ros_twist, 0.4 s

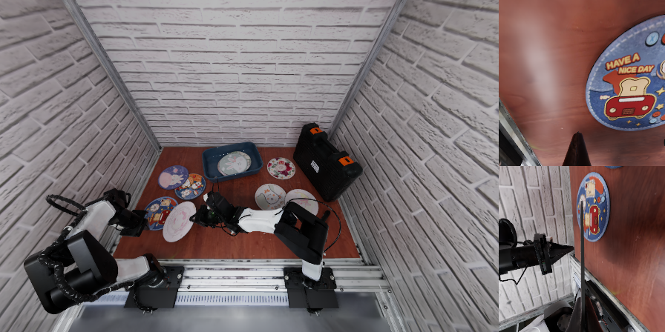R 196 179 134, 6 90 -44, -2 -44 -90, 2. L 171 397 73, 2 -9 -100, 100 -7 3, 0. Camera -51 -56 804, 63 -1 -78, 1 -100 1

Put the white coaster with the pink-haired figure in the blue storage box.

right_twist: {linear: {x: 0.197, y: -0.047, z: 0.156}, angular: {x: 0.03, y: -0.07, z: -0.36}}
right_gripper: {position: 0.000}
left_twist: {linear: {x: 0.058, y: 0.033, z: 0.068}, angular: {x: 0.08, y: -0.09, z: -0.50}}
left_gripper: {position: 0.000}
